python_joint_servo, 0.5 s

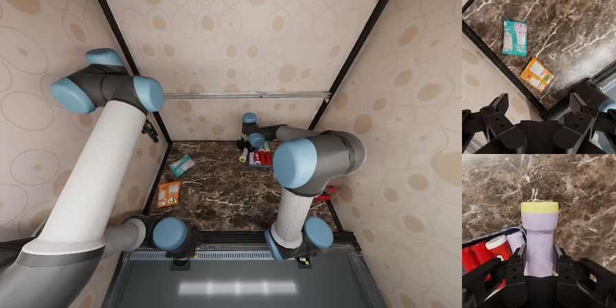R joints -167 -73 106 -123 -90 214, 513 -51 136, 1 0 -100, 37 93 0, 34. L joints -188 -113 93 -70 -90 33, 319 396 468, 0 0 -100, -65 -76 0, 85. Camera -127 56 884, 64 -1 -77, -1 -100 0
right.servo_j([-2.919, -1.271, 1.847, -2.152, -1.571, 3.741])
right.gripper.move(0.034)
left.servo_j([-3.275, -1.966, 1.616, -1.218, -1.569, 0.573])
left.gripper.move(0.085)

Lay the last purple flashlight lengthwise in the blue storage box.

right.servo_j([-3.055, -0.974, 1.433, -2.026, -1.570, 3.303])
right.gripper.move(0.000)
